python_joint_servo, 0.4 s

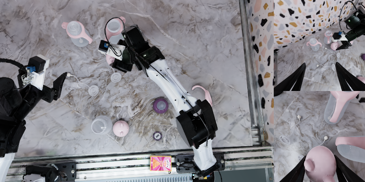R joints 28 130 105 -35 -27 -36, 448 18 86, 18 61 -77, 95 -30 -1, 66. L joints -11 72 65 -29 14 14, 369 199 271, 74 -38 -56, -49 -87 -7, 73. Camera 221 -45 943, 10 -2 -99, -6 -100 1
right.servo_j([0.490, 2.264, 1.827, -0.614, -0.478, -0.636])
right.gripper.move(0.066)
left.servo_j([-0.190, 1.255, 1.142, -0.499, 0.237, 0.246])
left.gripper.move(0.073)

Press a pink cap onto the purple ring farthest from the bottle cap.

right.servo_j([0.623, 2.359, 1.967, -0.602, -0.402, -0.523])
right.gripper.move(0.055)
left.servo_j([-0.285, 1.011, 0.869, -0.422, 0.247, 0.194])
left.gripper.move(0.074)
